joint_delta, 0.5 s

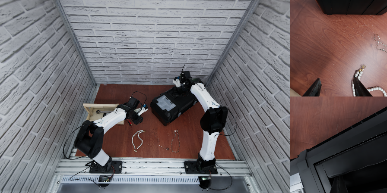R joints 12 118 116 -63 -15 5, 476 -166 183, 34 34 -88, 20 -94 -28, 0. L joints -28 92 63 -38 11 22, 305 101 97, 25 -36 -90, -80 -60 2, 51. Camera -119 65 891, 63 -1 -78, 0 -100 1

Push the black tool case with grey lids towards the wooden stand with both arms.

R492505546426593460500 L301399315761308208499
